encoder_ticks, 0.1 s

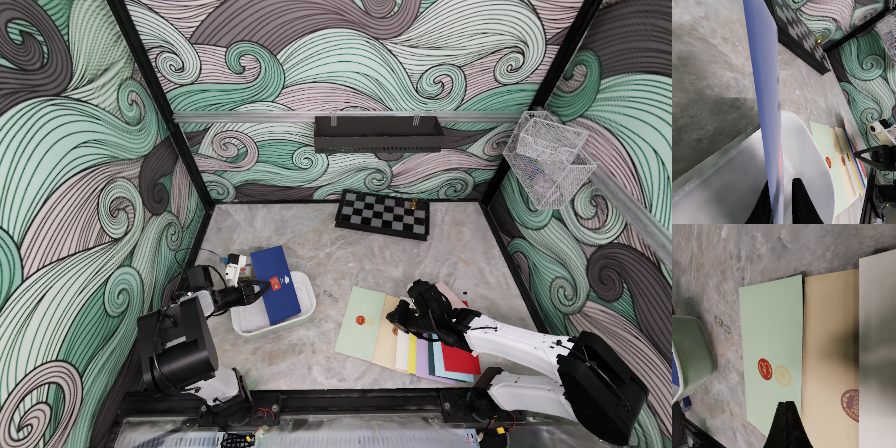R joints 40 69 25 -6 -7 65, 218 -95 62, 42 51 -75, -23 -74 -63, 0. L joints 24 86 34 -13 65 10, 299 268 101, 53 -76 -38, -33 -59 73, 12. Camera -151 66 890, 66 -1 -75, -1 -100 0
2499,2837,2336,1984,1966,2791,0,2324,3029,2433,1903,2791,2165,12

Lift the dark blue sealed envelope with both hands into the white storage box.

2504,2845,2329,1994,1966,2794,0,2292,2959,2409,1927,2707,2087,36
